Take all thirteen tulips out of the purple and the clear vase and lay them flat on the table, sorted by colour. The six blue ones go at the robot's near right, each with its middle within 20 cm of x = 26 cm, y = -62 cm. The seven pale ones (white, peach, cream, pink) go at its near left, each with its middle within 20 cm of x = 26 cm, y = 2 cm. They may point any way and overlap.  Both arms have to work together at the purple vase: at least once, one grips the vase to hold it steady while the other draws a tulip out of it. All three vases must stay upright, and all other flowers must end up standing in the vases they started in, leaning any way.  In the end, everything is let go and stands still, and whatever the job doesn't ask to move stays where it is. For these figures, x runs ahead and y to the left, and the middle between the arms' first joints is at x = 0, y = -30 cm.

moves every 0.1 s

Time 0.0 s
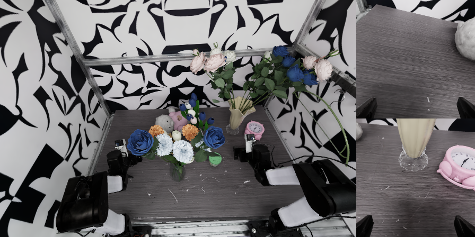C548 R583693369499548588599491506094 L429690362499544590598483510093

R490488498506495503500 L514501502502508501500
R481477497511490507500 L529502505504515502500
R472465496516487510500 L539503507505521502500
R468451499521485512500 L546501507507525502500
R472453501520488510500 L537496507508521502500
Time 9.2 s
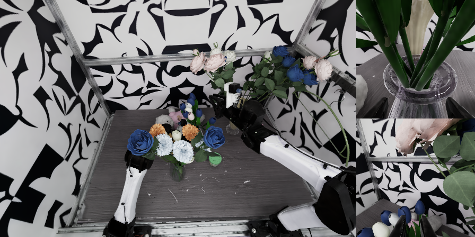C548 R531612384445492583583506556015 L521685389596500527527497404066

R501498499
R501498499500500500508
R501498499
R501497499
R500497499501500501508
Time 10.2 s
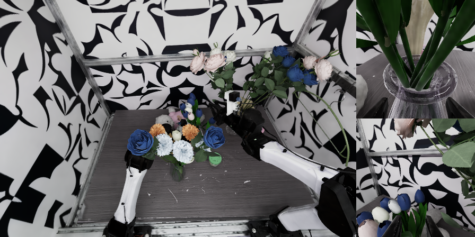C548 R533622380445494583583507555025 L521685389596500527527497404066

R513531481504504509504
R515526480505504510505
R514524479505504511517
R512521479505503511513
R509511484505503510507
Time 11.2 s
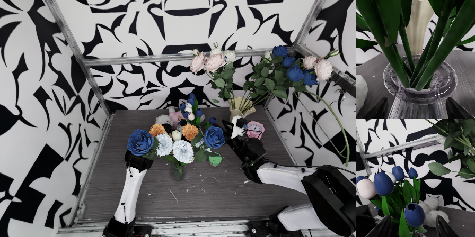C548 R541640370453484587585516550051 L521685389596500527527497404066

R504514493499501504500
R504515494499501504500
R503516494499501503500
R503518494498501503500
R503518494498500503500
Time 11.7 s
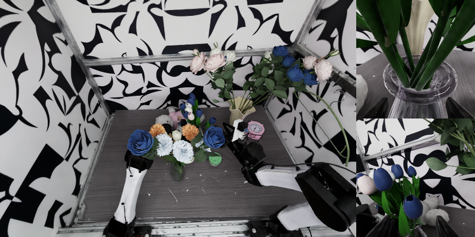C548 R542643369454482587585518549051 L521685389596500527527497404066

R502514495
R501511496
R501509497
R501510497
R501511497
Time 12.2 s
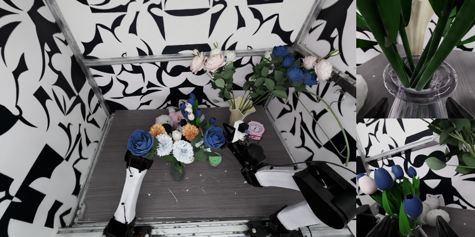C548 R542643368454480587585519549051 L521685389596500527527497404066

R501512497497500500500
R501511498
R500507499
R500503499
hold
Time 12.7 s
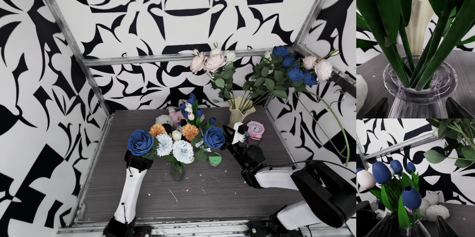C548 R542646367454483587585520549051 L521685389596500527527497404066

hold
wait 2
R492500510501501498500
R483501521501501496500
R480499529501501496495
R482494530502502497495
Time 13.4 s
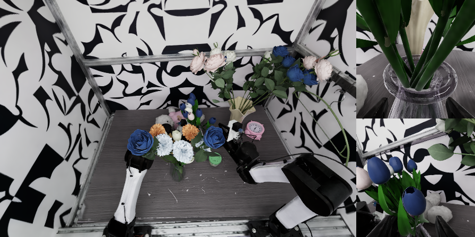C548 R537647373454483587585519549048 L521685389596500527527497404066

R486493527502502497494
R487496526500501497495
R490499522499501497494
R492500518499501497494
R495501512499501497494
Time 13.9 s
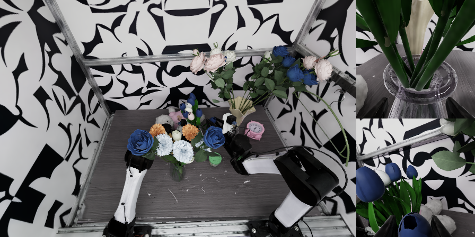C548 R533645380455482587586519548038 L521685389596500527527497404066

R496502510499501497494
R497502507499500498494
R498501506500500498494
R498501505500500498494
R498500505500500498494
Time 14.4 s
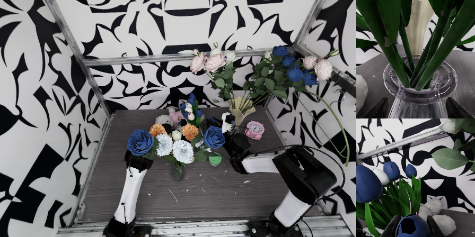C548 R533646381455483588586518548027 L521685389596500527527497404066

R498500505500500498494
R499500504500500498494
R499501502500500498494
R499502501499500499494
R499502500499500499495
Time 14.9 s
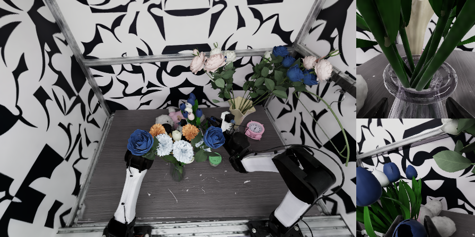C548 R532645382455483588586517548022 L521685389596500527527497404066

R500502501499500499495
R503493499499500499507
R504483496
R505467495497500498500
R506452494496499497500
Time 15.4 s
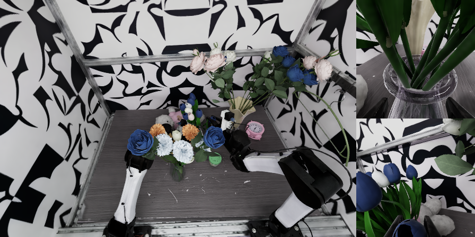C548 R532641382454487588587517547022 L521685389596500527527497404066

R506434497496499497500
R506428499494499495500
R505432503491499494500
R504438505488499493500
R502452506487499493500
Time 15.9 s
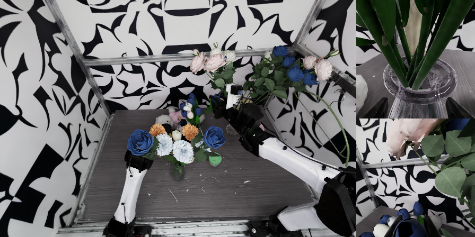C548 R533609384453490588586514548022 L521685389596500527527497404066

R501463506487499493500
R500478504488499493500
R499490506489500494500
R500504505490500495500
R501510503493500497500
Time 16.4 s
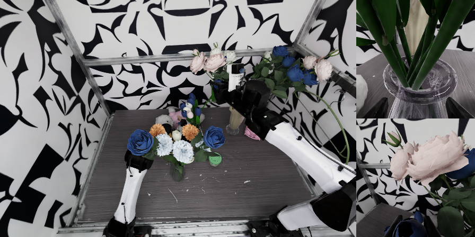C548 R532597386452502588587513547022 L521685389596500527527497404066

R502508501496500499500
R502501500
R502497500
R502496500
R502496500
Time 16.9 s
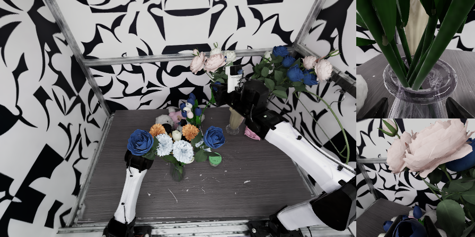C548 R532600386452506588587513547022 L521685389596500527527497404066

R502496500
R501496499
R500496499
R500496499
R500496499
R500497499
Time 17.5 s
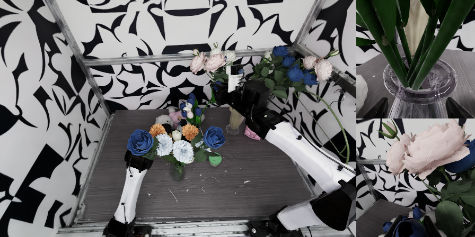C548 R532599386452505588587513547022 L521685389596500527527497404066

R500498499
hold
hold
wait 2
R513507498499501493500
R526514497498502487500
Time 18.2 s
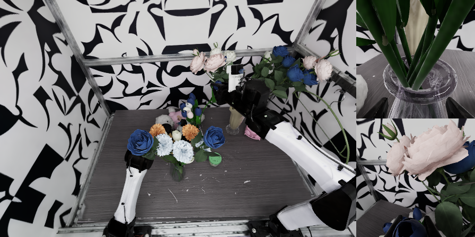C548 R534599387452505588588512547022 L521685389596500527527497404066

R536522495494503484500
R538528492492503483500
R533533489489502485500
R531539488487502486500
R530542489484502488500
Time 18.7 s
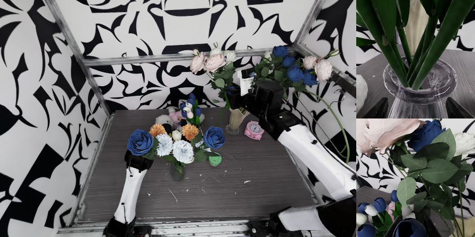C548 R548606386459517590591503541022 L521685389596500527527497404066

R530543489483503490500
R530543487483503492500
R529544486483503493500
R529543485482503494500
R529541485482503494500
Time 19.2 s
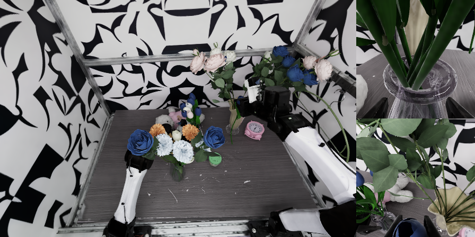C548 R562621383468538587594502533022 L521685389596500527527497404066

R528541484482503495500
R528542483482504495500
R528543482482504495500
R527542481482504495500
R528541481482504496500
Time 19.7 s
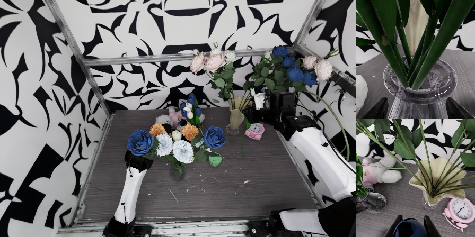C548 R575635380477555580597504525022 L521685389596500527527497404066

R528541481482504496500
R527542481482504496500
R527544481481504496500
R526546481481504496500
R526548481480504496500
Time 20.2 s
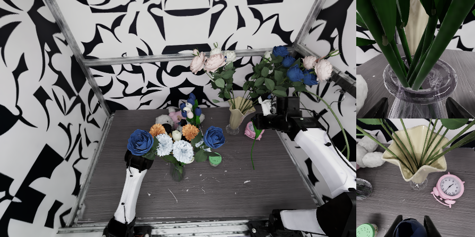C548 R585645376485567573599504516022 L521685389596500527527497404066

R526550481480504496500
R527549480479504496500
R527548480480505496500
R528547479480505497500
R527548478479505497500
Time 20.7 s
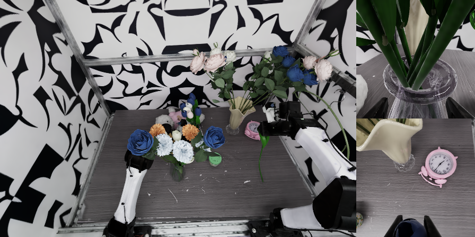C548 R597660371493581559600503507022 L521685389596500527527497404066

R528547477479505497500
R527548477479504497500
R526548476480504498500
R525548478480504499500
R523548479480503499500
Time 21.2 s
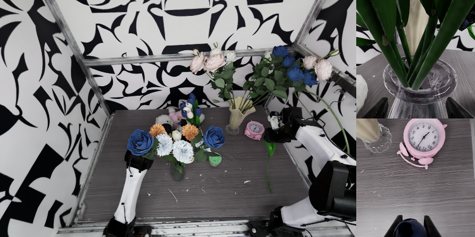C548 R608673367499589545600502498022 L521685389596500527527497404066

R521548481481503499500
R520549481482502500500
R518549483483502500500
R516546486486502500500
R511537490489500500500
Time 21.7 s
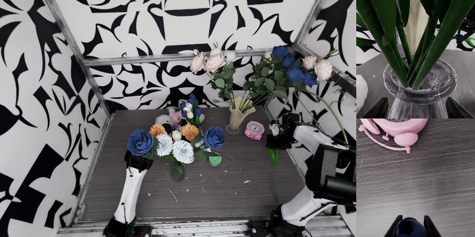C548 R616689363502596530600501492022 L521685389596500527527497404066

R508531492491500500500
R506527495493499500500
R505526495493499500500
R504525494493499500500
R503522493493499500500
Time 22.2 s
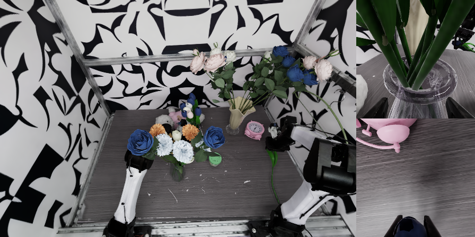C548 R619697364502597526600501490022 L521685389596500527527497404066

R502520492494499500500
R501519492494499500500
R501520492494499501500
R501520492494499501500
R500519492494499501500
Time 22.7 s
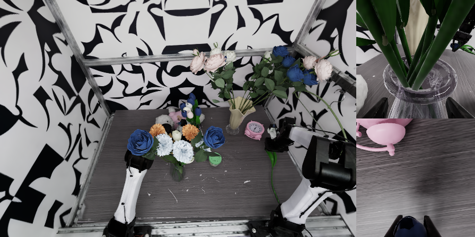C548 R620701365503597525599500490022 L521685389596500527527497404066

R499515491494498501521
R499513490494498501521
R498512489494498501513
R498512488493499501500
R498512487493499501500
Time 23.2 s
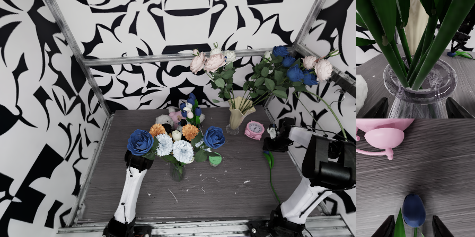C548 R620702366503596526599500490042 L521685389596500527527497404066

R497512486492499501500
R497511487493499501500
R498507489494499501500
R498504492496499501500
R499501496
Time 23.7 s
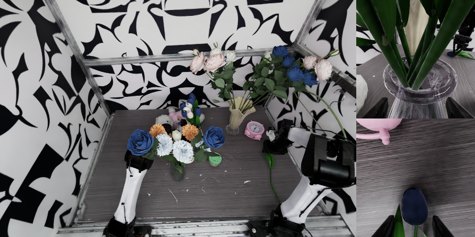C548 R619705363502598521600500491042 L521685389596500527527497404066

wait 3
R501499502
R501499502
R501499502
R501499502
R501499502
R500499502
R500498502
R498482502503499500500
R496466501504498499500
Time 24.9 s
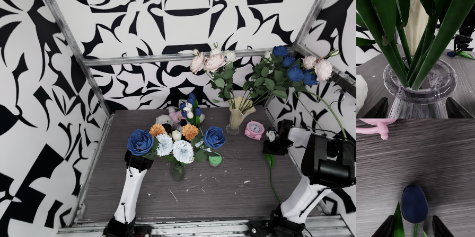C548 R619705362501598519600500491042 L521685389596500527527497404066

R487448502510493499500
R479434505517488499500
R471438507522484500500
R465451506522482502500
R461470505521480504500
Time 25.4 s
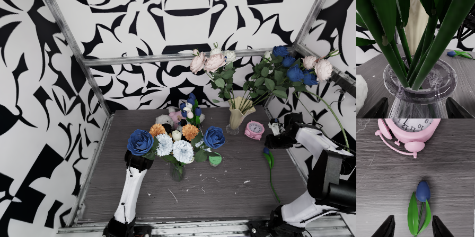C548 R615686364500593537600499502042 L521685389596500527527497404066

R462478508521480505500
R463478512523480506500
R463475515526480506500
R462474517527479507500
R461474517527479508500
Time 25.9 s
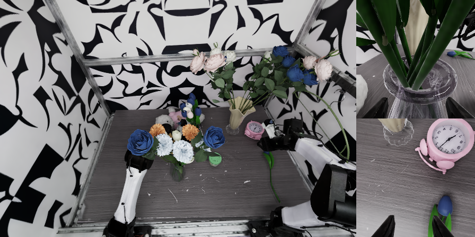C548 R602681365482582555597504525042 L521685389596500527527497404066

R461472517527478510500
R460471516527478511500
R458469515527478511500
R457468514527478512500
R456466513526477513505
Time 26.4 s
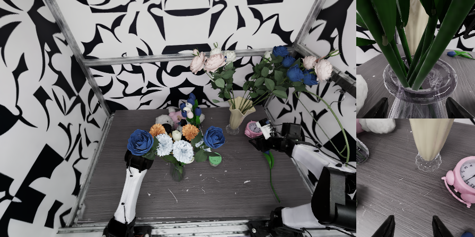C548 R591678369462566565589508544042 L521685389596500527527497404066

R455464511526477513505
R454464510525477514500
R452467508523477514500
R450466507522477515500
R448462506521477515500
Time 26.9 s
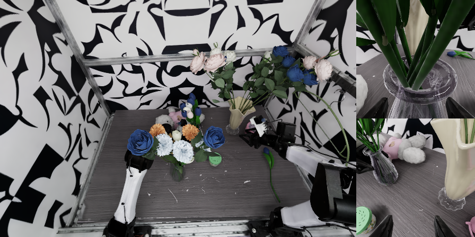C548 R574667374435539565573507568046 L521685389596500527527497404066

R443455505522477514500
R440450504522477513500
R438445504522477512505
R439441505523477512505
R439437506523478512500
